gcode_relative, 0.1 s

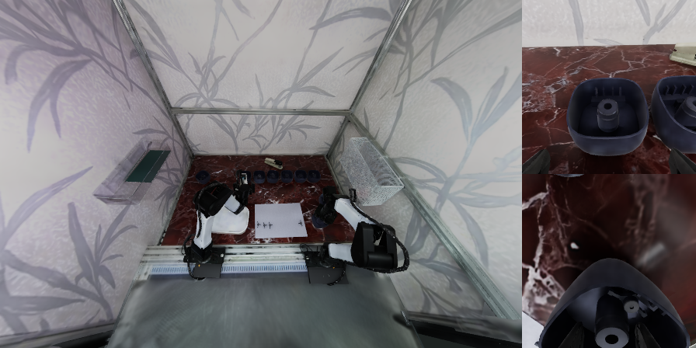R 204 -323 54, 8 -5 -100, -62 -78 -1, 37. L 434 141 65, 95 5 -30, 5 -100 -2, 90. Camera -140 32 867, 63 0 -78, 3 -100 2

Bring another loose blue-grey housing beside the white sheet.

T1 G91 G1 X0.1 Y0.0 Z0.4 A0.0 B0.0 C0.0 S37.4
T2 G91 G1 X0.0 Y0.0 Z-0.4 A0.0 B0.0 C0.0 S89.4
